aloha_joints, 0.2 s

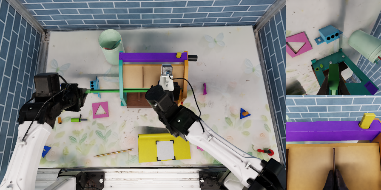R joints 46 98 71 -13 38 27, 399 -51 198, 86 -1 -50, -2 -100 0, 3. L joints 2 83 66 -43 16 -88, 356 267 174, 48 -27 -83, 87 -1 50, 14. Camera 154 18 868, 26 2 -97, -1 -100 -2
[0.033, 1.446, 1.152, -0.759, 0.285, -1.541, 0.15, 0.806, 1.712, 1.241, -0.226, 0.669, 0.479, 0.03]

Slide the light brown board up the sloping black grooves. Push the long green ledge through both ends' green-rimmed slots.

[-0.002, 1.444, 1.138, -0.735, 0.260, -1.570, 0.12, 0.806, 1.712, 1.241, -0.226, 0.669, 0.479, 0.00]
